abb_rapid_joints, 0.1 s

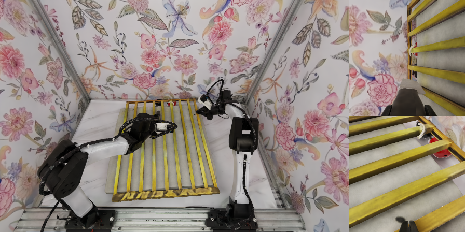R joints -3 141 116 -37 -56 -58, 557 -200 98, 31 81 -49, 93 -36 0, 0. L joints -37 98 57 19 -13 74, 424 34 190, 86 -36 -35, -39 -4 -92, 33. Camera -126 -41 842, 66 -1 -75, 0 -100 1
T_ROB_R: MoveAbsJ [-3.5,141.0,116.1,-37.1,-56.2,-57.6], vmax, fine, tool0;
T_ROB_R: g_MoveTo 0.0;
T_ROB_L: MoveAbsJ [-36.9,97.6,57.2,19.4,-12.7,73.8], vmax, fine, tool0;
T_ROB_L: g_MoveTo 33.0;

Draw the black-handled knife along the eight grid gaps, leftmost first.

T_ROB_R: MoveAbsJ [-3.1,141.7,115.5,-38.1,-53.3,-57.5], vmax, fine, tool0;
T_ROB_L: MoveAbsJ [-37.1,99.7,53.8,26.3,-12.9,73.2], vmax, fine, tool0;
T_ROB_L: g_MoveTo 0.0;
